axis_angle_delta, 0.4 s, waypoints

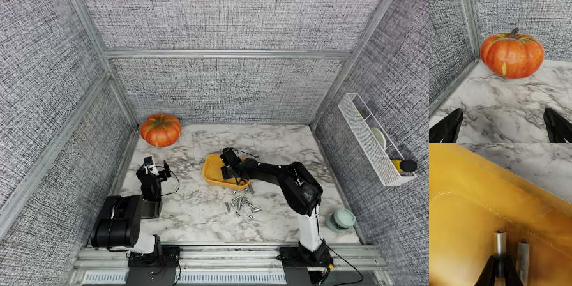R 390 -10 22, 49 16 -86, 31 -95 0, 11. L 366 350 124, 96 23 -18, 23 -97 0, 92. Camera -109 66 872, 63 0 -78, 0 -100 0

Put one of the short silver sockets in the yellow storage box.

right position: -0.6 0.0 4.4; rotation: -0.21 0.45 0.87 3.6; gripper: 3.4
left position: 0.0 0.0 0.0
